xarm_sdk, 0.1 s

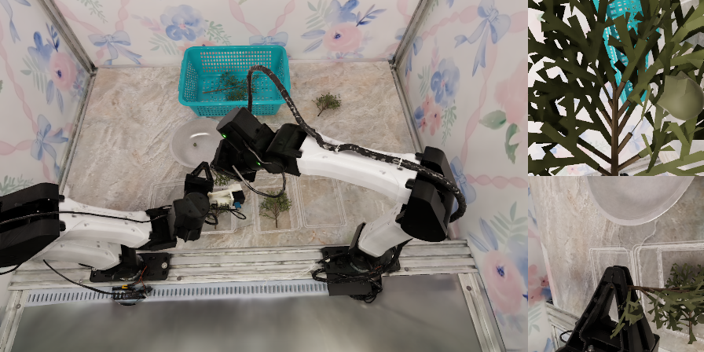R 191 56 199, 26 62 -75, -9 -75 -65, 24. L 222 102 144, 98 -11 -16, -13 24 -96, 7. Camera -169 -39 838, 46 -2 -89, -4 -100 0
right.set_servo_cartesian([191.2, 55.7, 199.4, -138.8, -7.7, -13.9])
right.set_gripper_position(217)
left.set_servo_cartesian([222.2, 102.3, 144.3, -99.6, 12.6, -98.6])
left.set_gripper_position(63)

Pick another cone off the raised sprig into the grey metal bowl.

right.set_servo_cartesian([199.3, 65.7, 173.5, -139.9, -8.1, -14.8])
right.set_gripper_position(214)
left.set_servo_cartesian([222.1, 102.3, 144.2, -99.6, 12.6, -98.6])
left.set_gripper_position(0)
